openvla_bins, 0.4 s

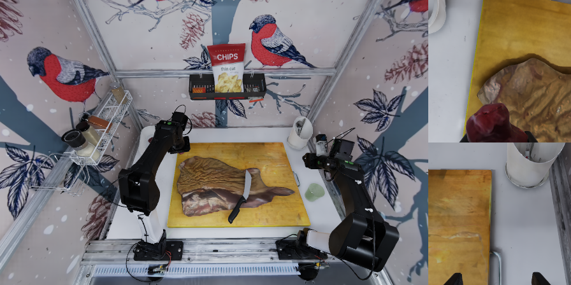R 457 75 821, 1 -7 100, 100 0 -1, 53. L -166 38 864, -5 36 93, 98 -14 11, 36. Camera 876, -1 -65 -76

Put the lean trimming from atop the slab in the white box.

128 128 128 128 128 128 160 67 90 171 153 111 135 90
